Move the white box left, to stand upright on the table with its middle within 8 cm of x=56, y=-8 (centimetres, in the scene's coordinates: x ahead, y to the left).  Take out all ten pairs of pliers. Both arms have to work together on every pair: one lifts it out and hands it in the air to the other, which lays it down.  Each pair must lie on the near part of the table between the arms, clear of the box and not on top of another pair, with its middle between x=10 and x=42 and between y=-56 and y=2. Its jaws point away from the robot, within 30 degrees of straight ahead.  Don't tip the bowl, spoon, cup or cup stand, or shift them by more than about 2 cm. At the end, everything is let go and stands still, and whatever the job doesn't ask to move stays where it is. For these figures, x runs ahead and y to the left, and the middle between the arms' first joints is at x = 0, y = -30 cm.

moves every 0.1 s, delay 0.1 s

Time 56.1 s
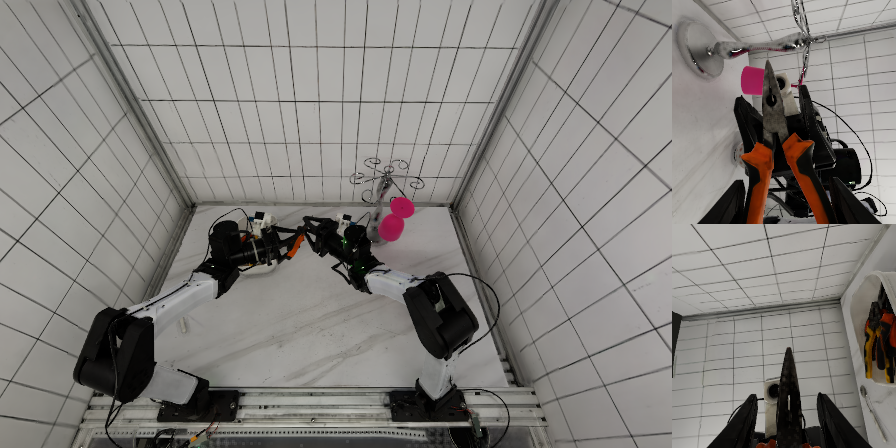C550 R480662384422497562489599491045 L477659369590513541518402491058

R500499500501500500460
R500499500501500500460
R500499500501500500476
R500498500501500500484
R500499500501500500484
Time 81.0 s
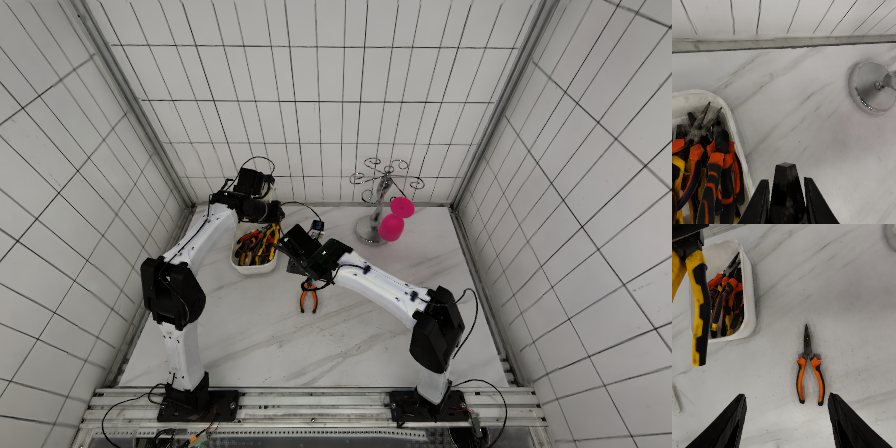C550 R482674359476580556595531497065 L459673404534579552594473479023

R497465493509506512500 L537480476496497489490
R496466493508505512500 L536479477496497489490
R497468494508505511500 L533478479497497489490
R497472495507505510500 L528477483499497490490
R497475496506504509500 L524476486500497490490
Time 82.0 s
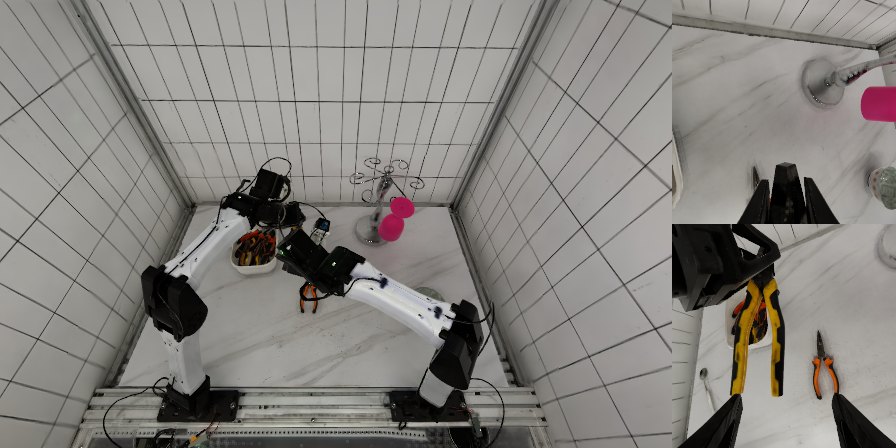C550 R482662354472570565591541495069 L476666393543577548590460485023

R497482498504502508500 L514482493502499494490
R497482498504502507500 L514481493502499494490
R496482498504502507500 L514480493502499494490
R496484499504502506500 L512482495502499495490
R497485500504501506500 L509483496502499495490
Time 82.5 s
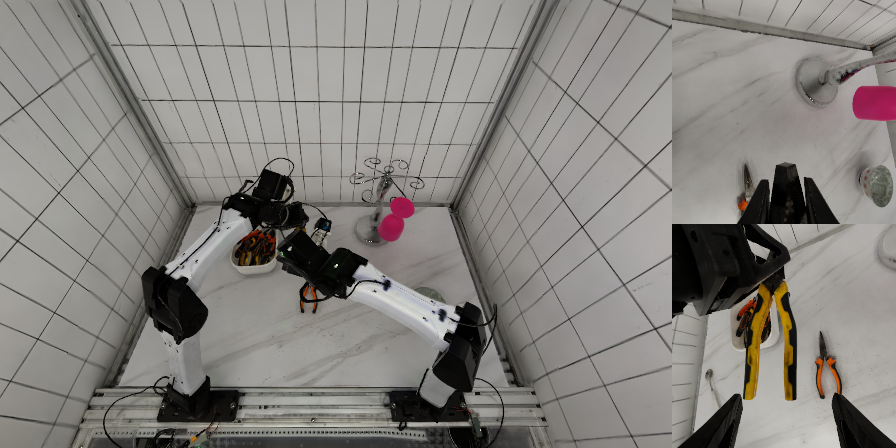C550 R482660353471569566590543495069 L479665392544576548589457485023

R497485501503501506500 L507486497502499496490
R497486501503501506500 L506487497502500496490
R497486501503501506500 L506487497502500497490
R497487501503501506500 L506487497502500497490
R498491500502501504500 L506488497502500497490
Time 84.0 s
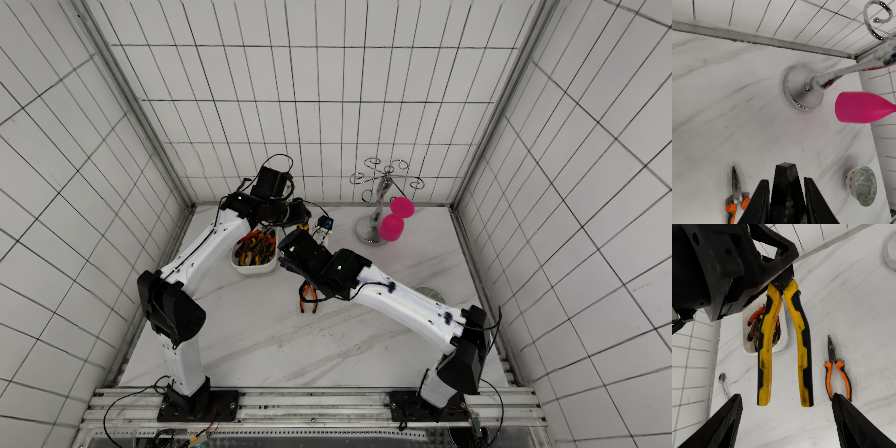C550 R481656353468565569587549495069 L481660391547572551587454484023

L500506500
L500504500
L500504500
L500504500
R497505509497498499505 L500503500
R496507516494496498505 L500503500
R494507518493494498500 L500502500
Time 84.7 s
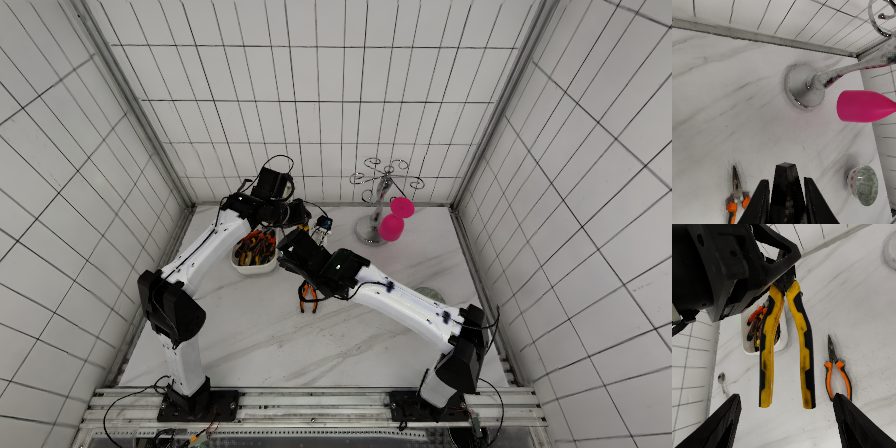C550 R479657355467566568588548495073 L481660391547573550587454485023

R497509515494495498500 L500502501
R497510508496495498500 L500502501
R496509505497496499500 L500502500
R496507505498496499500 L500502500
R496505507498497500500 L500502500
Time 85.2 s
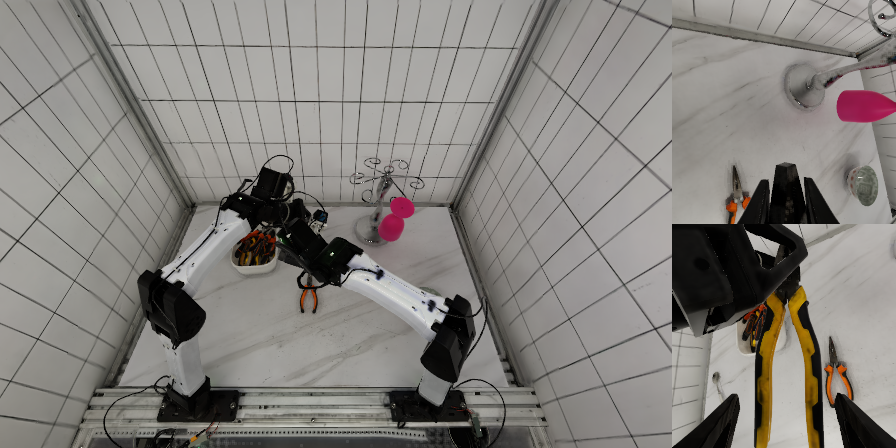C550 R478661360468570563589545495073 L481660391547573550587454485023

R496503508 L500502500
R495502508
R495502507 L499502501
R496499506 L499502501
R497498505 L500502500
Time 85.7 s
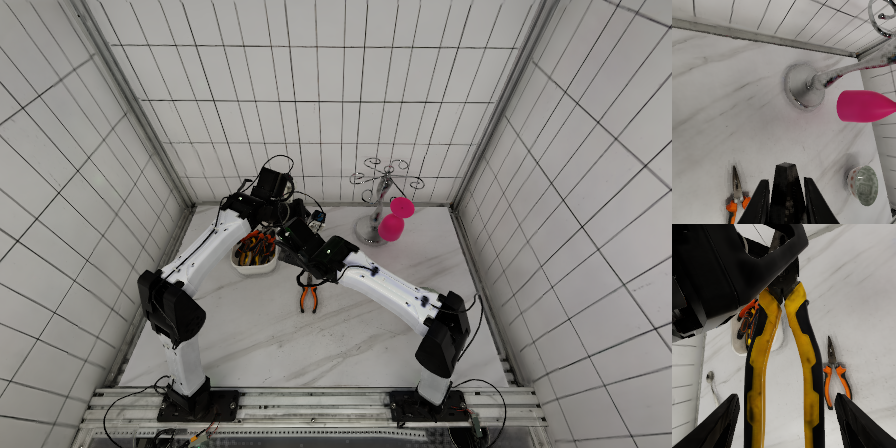C550 R478664361468572562590544495073 L481661391547573550587454485023

R498496504
R498496504
R498497504
R498497504
R498497503
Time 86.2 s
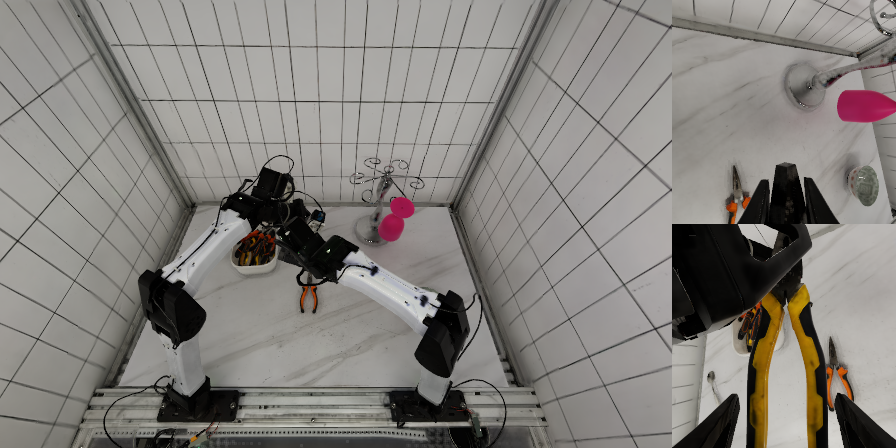C550 R477663362467571562589545496073 L481661391547573550587454485023

R498498502
R498498500
hold
hold
hold
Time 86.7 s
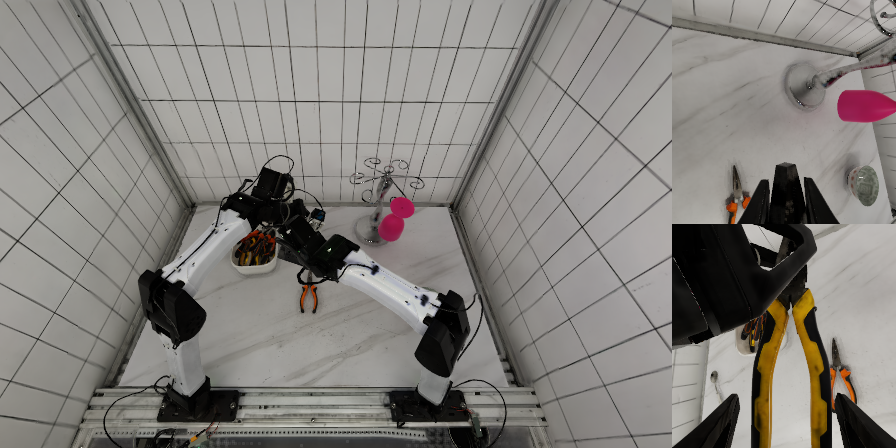C550 R477663362466571562589546497073 L481661391547573550588454485023

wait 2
R500500500500501500460
R500500500500501500460
R500500500500501500460
R500499500500500501460
R500499500500500501460
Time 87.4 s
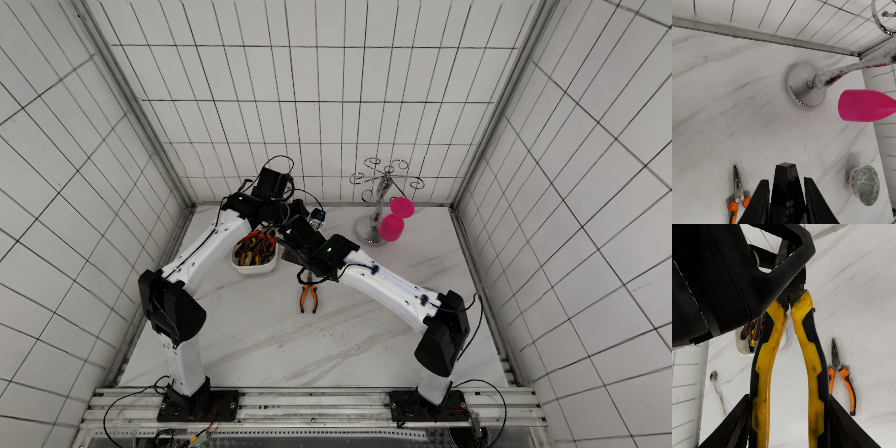C550 R477663362466571562589546497053 L481661391547573550588454485023

R500500500500500500460
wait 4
L500500500500500500516
L500500500500500500516
L500500500500500500515
R500496501
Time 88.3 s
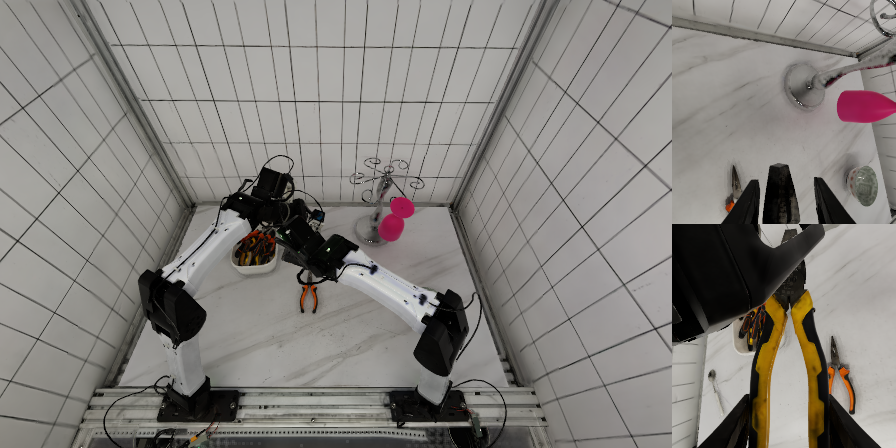C550 R477665362467573560590544496053 L481661391547573550587453485038

R501491501503501502490
R501491502503501502490
R507501497503501501490 L495494495
R513510492502500499490 L490488491
R517522486502500496490 L486480485
R518525484502500495490 L482472479
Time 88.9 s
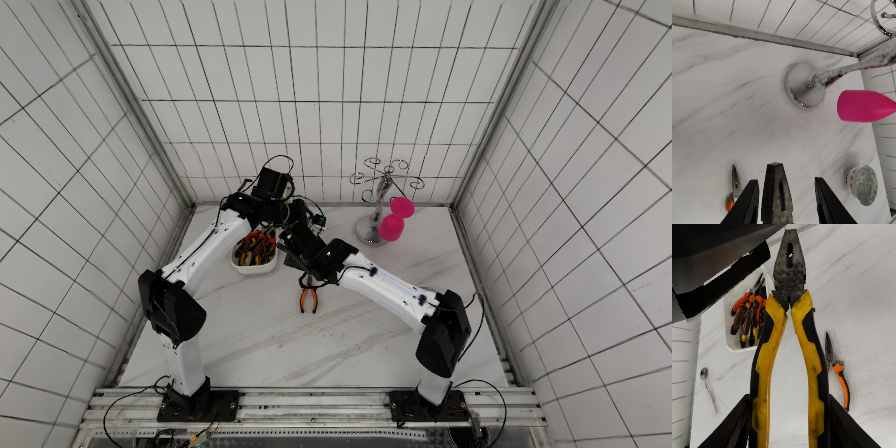C550 R480672359469575558591541495053 L480661390547574549588454486038

R514522486504499496490 L479465477
R500521488505498495490 L475466476
R487521491506498494490 L473472476
R479522494506498494490 L473481476
R473529497504498492490 L474506482499501503500
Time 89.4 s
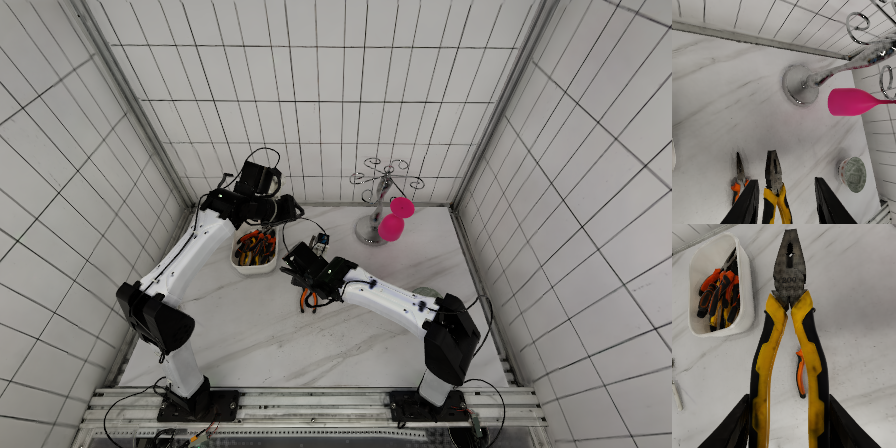C550 R481682353473577558594534498053 L473648384548571552587452485038

R472537499502499489490 L476529487497501504500
R471535500502500489490 L478543493497501505500
R468527501503500490490 L476540503499500506500
R469521501504501491490 L474532508501499508500
R472520501504501491490 L471524510502498509500
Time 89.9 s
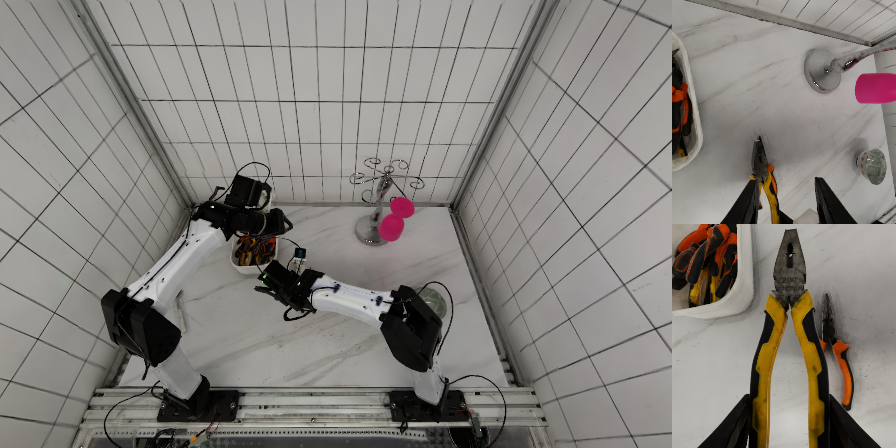C550 R467697352480581555597523502053 L464664381543578547590457490038

R481527501503502490490 L468523512501497512500
R488533500502502490490 L464528512499496515500
R493535499502502490490 L463532513497496516500
R499536500502502492490 L461540513494495518500
R500534501503502495490 L460544513492495520500
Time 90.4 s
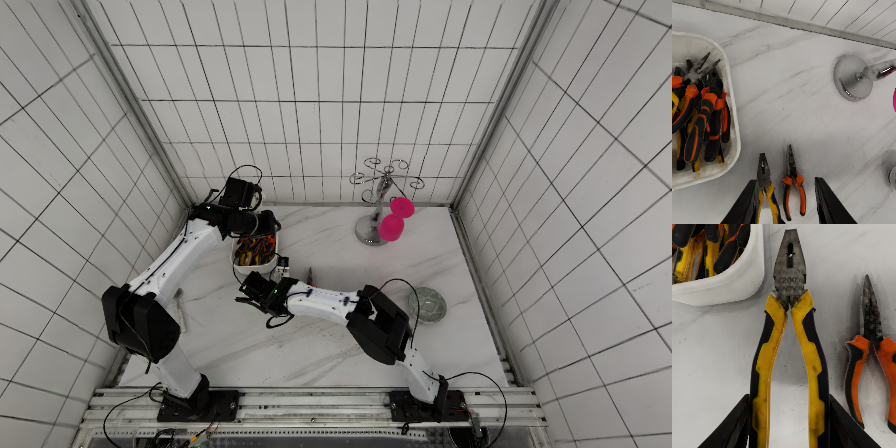C550 R460711351487583554599514503053 L453670387531581550594468495038

R501530502504502497490 L461540510492495519500
R503526502504502497490 L462534508493495519500
R506524500503502496490 L465527507494495517500
R506520500503502496490 L469522507495496515500
R507516500503502496490 L472520505495497514500
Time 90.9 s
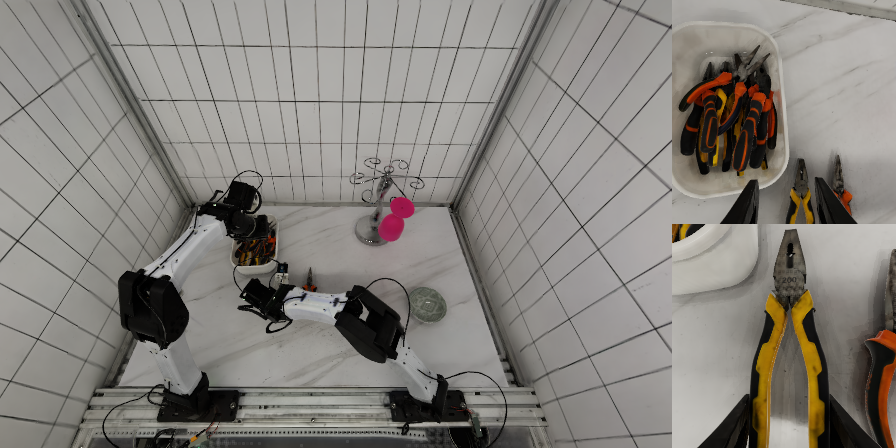C550 R458718352486582555599516502053 L442681392512588546599485503038

R507515499503502496490 L475519503495497512500
R508514499502502495490 L480515500495498510500
R509513499502501494490 L483514500496498509500
R509512498502501494490 L484513499496499508500
R509511498502501494490 L484513499495499508500
